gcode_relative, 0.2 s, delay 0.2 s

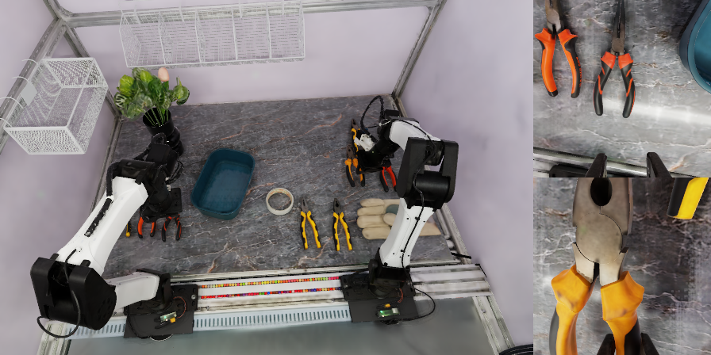R 370 -336 33, 8 24 -97, 16 -96 -22, 16. L 201 271 140, 13 10 -99, 14 -99 -8, 25. Camera -178 8 898, 53 -2 -85, -6 -100 -1

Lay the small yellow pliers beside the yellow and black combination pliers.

T1 G91 G1 X-0.3 Y0.2 Z-0.3 A0.0 B0.2 C0.0 S26.4
T2 G91 G1 X0.0 Y0.0 Z0.0 A0.0 B0.0 C0.0 S24.1
